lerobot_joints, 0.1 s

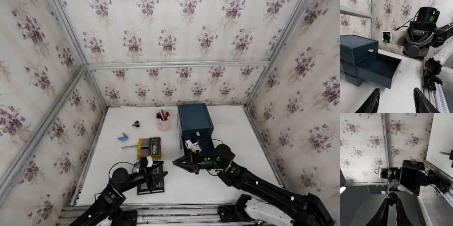R joints 40 60 31 27 -47 92, 155 -2 285, 4 100 -1, -4 0 -100, 10. L joints -39 37 13 24 32 -9, 157 62 230, 34 -94 -1, -93 -34 15, 48. Camera -114 34 904, 66 -2 -75, -5 -100 -2
{"right_j1.pos": 40.3, "right_j2.pos": 59.9, "right_j3.pos": 31.4, "right_j4.pos": 26.8, "right_j5.pos": -46.6, "right_j6.pos": 92.0, "right_grip.pos": 12, "left_j1.pos": -38.8, "left_j2.pos": 36.6, "left_j3.pos": 12.8, "left_j4.pos": 23.6, "left_j5.pos": 31.6, "left_j6.pos": -9.3, "left_grip.pos": 55}

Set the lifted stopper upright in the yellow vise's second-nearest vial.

{"right_j1.pos": 40.3, "right_j2.pos": 59.9, "right_j3.pos": 31.4, "right_j4.pos": 26.8, "right_j5.pos": -46.6, "right_j6.pos": 92.0, "right_grip.pos": 0, "left_j1.pos": -46.9, "left_j2.pos": 46.5, "left_j3.pos": 14.6, "left_j4.pos": 45.9, "left_j5.pos": 26.3, "left_j6.pos": -8.7, "left_grip.pos": 55}
